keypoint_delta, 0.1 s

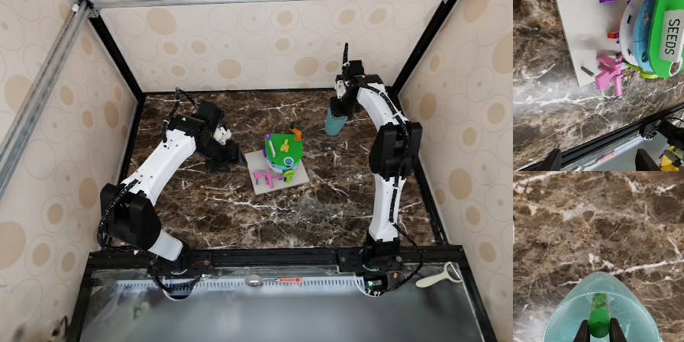R 295 812 682, -4 93 36, 100 0 10, 17. L -79 735 410, 50 86 2, 86 -50 6, 59. Camera 923, -2 88 47, 100 2 0

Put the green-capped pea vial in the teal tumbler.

R500506503517499505483499502 L500500500504497500496502500
